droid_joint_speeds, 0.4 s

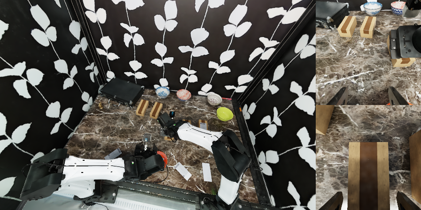R joints 45 111 74 -30 21 41, 354 -49 53, 51 -2 -86, -3 -100 0, 72. L joints -72 78 39 -16 -56 -49, 221 71 126, 88 -4 -48, -6 -100 -2, 59. Camera -61 19 797, 64 2 -77, 7 -100 3

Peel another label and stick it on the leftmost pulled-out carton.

[0.06, -0.35, -0.05, -0.40, -0.14, -0.20, 0.21, 0.00, 0.00, 0.00, 0.00, 0.01, 0.00, 0.35]
